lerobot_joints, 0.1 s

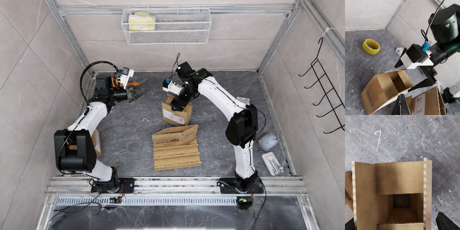R joints 34 119 114 -67 -14 -26, 368 -6 173, 12 37 -92, 89 -45 -6, 88. L joints -1 88 60 -3 68 -11, 376 148 261, 32 -93 -18, -69 -36 63, 0. Camera -150 13 922, 51 1 -86, 0 -100 -1
{"right_j1.pos": 34.3, "right_j2.pos": 118.6, "right_j3.pos": 114.2, "right_j4.pos": -67.0, "right_j5.pos": -13.6, "right_j6.pos": -26.2, "right_grip.pos": 93, "left_j1.pos": -0.6, "left_j2.pos": 87.8, "left_j3.pos": 60.3, "left_j4.pos": -3.2, "left_j5.pos": 67.7, "left_j6.pos": -10.5, "left_grip.pos": 0}

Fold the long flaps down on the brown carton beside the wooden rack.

{"right_j1.pos": 33.9, "right_j2.pos": 117.6, "right_j3.pos": 111.2, "right_j4.pos": -64.9, "right_j5.pos": -14.3, "right_j6.pos": -27.0, "right_grip.pos": 69, "left_j1.pos": 1.5, "left_j2.pos": 78.6, "left_j3.pos": 48.1, "left_j4.pos": 25.3, "left_j5.pos": 71.2, "left_j6.pos": -43.7, "left_grip.pos": 0}
